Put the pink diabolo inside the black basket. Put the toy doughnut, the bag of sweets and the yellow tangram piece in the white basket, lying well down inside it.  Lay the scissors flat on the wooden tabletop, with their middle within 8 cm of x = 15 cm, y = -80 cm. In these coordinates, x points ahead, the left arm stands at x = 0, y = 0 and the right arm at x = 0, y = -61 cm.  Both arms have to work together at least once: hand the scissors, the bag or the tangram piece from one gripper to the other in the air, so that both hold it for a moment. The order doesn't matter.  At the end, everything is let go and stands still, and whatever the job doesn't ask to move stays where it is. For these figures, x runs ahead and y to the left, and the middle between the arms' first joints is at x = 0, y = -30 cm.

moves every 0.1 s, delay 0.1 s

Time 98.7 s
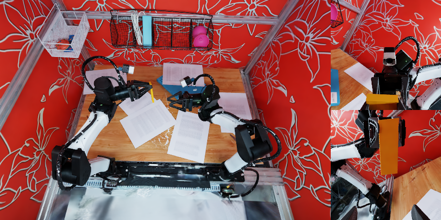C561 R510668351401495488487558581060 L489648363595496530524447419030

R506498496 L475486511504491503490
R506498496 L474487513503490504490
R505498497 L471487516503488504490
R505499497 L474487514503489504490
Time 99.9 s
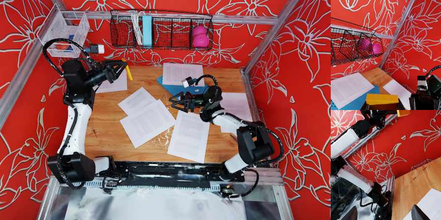C561 R511667350401495488487558580060 L462629379579499562556461427030

L468493520500486505490
L466494521500485505490
L460490524501483506490
L467494520500486505490
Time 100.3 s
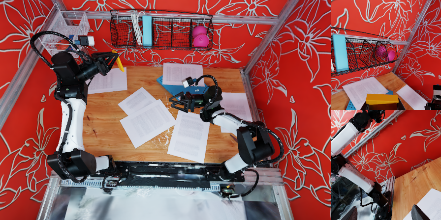C561 R511667350401495488487558580060 L453623385570500572568466435030

L466494519500486505490
L464493520500485506490
L458490523501483507490
L466493519500486506490
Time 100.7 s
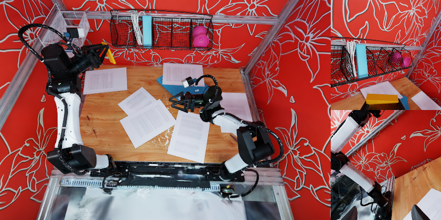C561 R511667350401495488487558580060 L443618391559501581577471444030

L466495518500486505490
L463495519500486506490
L457491522501483506490
L464494519500486506490
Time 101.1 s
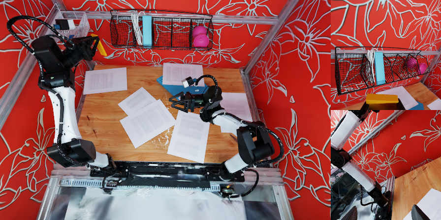C561 R511667350401495488487558580060 L434613397548502588585476454029

L465495518500486506490
L462494518501485506490
L456491520502483507490
L463495517501486505490
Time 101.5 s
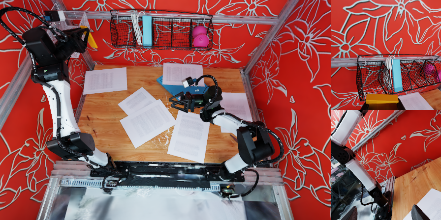C561 R511667350401495488487558580060 L424609403536501593592482465029

L462496517500485506490
L460495518500484506490
L453492520501482507490
L462498515500485505490
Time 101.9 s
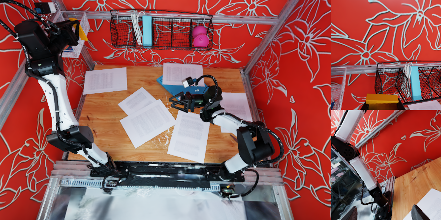C561 R511667350401495488487558580060 L415604408523500597597488477029

L460505516499485505490
L458507517499484506490
L453504520499482508490
L452515520495482507490
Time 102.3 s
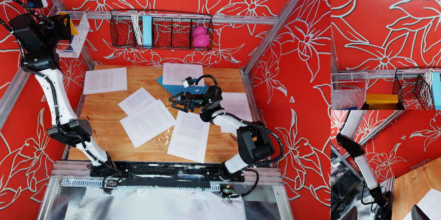C561 R511667350401495488487558580060 L404603414510499600599493490029

L454526519491483507490
L465528513491487505490
L475538509486491503490
L483542505484495502490
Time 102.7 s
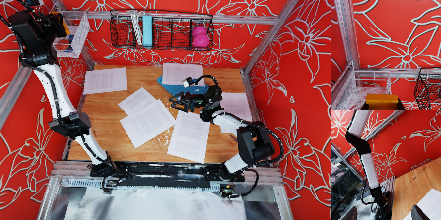C561 R511667350401495488487558580060 L395609419497507600600498503029

L488537503485497501490
L490537502486497501490
L490535502487498500490
L491533502488498500490
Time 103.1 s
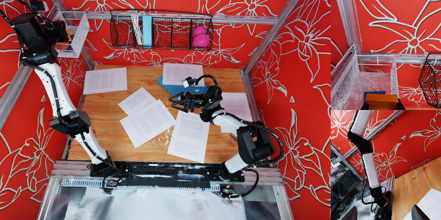C561 R511667350401495488487558580060 L394617419496519598600499504029

L492531503489499500490
L491527503490498500490
L492520502493499501490
L493517501494499501490
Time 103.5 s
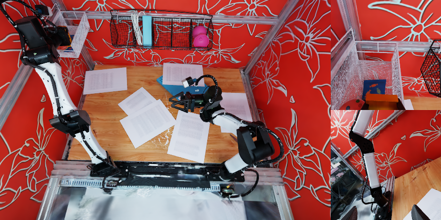C561 R511667350401495488487558580060 L393624419496528596600499505029

L494516500494499501490
L494517501494499501490
L493517502494499501490
L494515502495499501490
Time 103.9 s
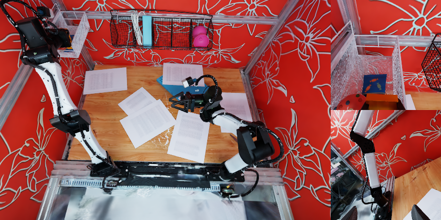C561 R511667350401495488487558580060 L393627419495532595600499505029

L494512503496499501490
L494510502
L495508502
L495508502
